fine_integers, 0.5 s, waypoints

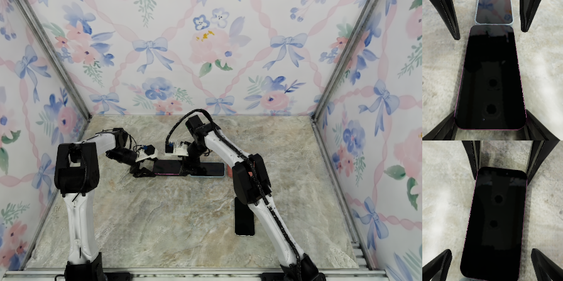R 434 78 37, -9 59 -80, 99 13 -1, 93. L 436 196 13, 0 -77 -64, -100 1 0, 74. Camera -114 -45 872, 63 0 -78, 0 -100 0
43436,7809,3743,-17164,-19485,-5525,9321,43571,19578,1319,16917,-17069,7954,7389

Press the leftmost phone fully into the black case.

42941,7997,6128,-17059,-19426,-5745,9350,43478,19673,1227,16998,-17010,7719,6772
